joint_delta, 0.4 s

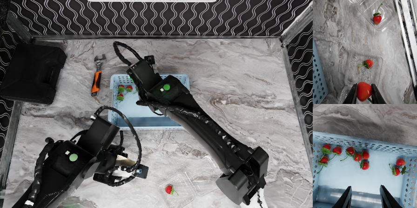R joints 41 137 132 -62 14 29, 445 26 120, 43 6 -90, 16 -99 1, 44. L joints -31 82 61 -62 23 72, 195 115 129, -9 -39 -92, -97 23 0, 21. Camera 179 29 772, 32 -2 -95, -1 -100 2

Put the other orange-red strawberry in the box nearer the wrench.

R495521456570496496501 L473547459600496472495
